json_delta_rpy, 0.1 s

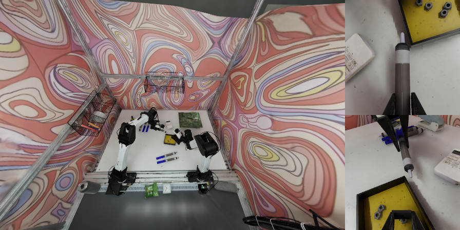R 333 -92 54, 45 80 -40, 85 -52 -10, 24. L 420 45 58, -4 -48 -87, -89 41 -19, 18. Camera -135 -55 921, 66 -3 -75, -2 -100 3

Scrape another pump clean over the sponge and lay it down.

{"right": {"grip": 0.00}, "left": {"position": {"x": -0.2, "y": 0.1, "z": -0.3}, "grip": 0.00}}
